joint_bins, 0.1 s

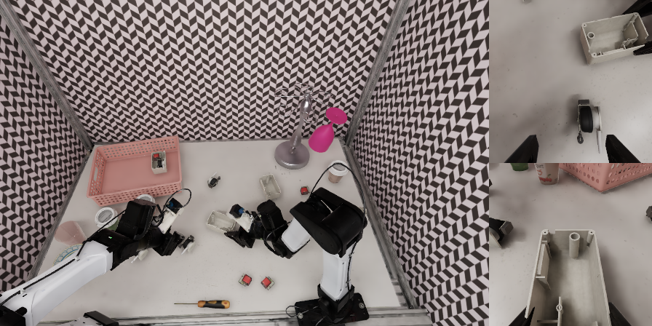R joints 30 105 23 52 -26 -15, 289 -51 30, 45 77 -45, 87 -50 1, 56. L joints -31 69 37 -21 9 12, 257 125 101, 44 -44 -78, -70 -71 0, 55. Camera -147 -36 874, 64 -9 -76, -14 -99 0

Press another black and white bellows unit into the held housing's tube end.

128 127 128 127 128 128 41 122 126 120 134 124 124 146
